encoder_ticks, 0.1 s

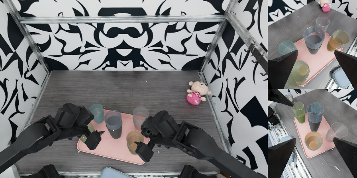R joints 56 50 60 -56 0 0, 141 -100 256, 39 58 -71, 83 -56 0, 86. L joints -48 55 59 -49 0 0, 186 100 243, 48 -53 -70, -74 -67 0, 86. Camera -123 -60 888, 62 0 -79, 0 -100 0
2681,2618,2735,1413,2049,2046,86,1507,2670,2723,1488,2052,2052,86

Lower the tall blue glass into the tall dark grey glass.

2681,2618,2735,1413,2049,2046,86,1505,2643,2748,1420,2050,2050,86
